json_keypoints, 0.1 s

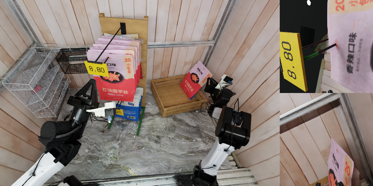R 505 -502 257, 99 -8 13, -2 -91 -41, 19. L 258 134 527, 72 -39 57, 57 -14 -81, 2. Camera -94 -9 858, 66 -4 -75, -8 -100 -1
{"right": {"points": [386.5, -492.7, 241.4, 505.6, -484.7, 264.7, 504.7, -520.1, 248.7]}, "left": {"points": [171.5, 180.5, 458.1, 264.4, 132.1, 517.6, 251.8, 135.2, 535.6]}}

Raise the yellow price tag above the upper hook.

{"right": {"points": [395.1, -500.3, 222.6, 515.5, -495.8, 239.2, 512.8, -530.9, 222.0]}, "left": {"points": [171.6, 180.6, 458.1, 264.4, 132.2, 517.8, 251.9, 135.2, 535.6]}}
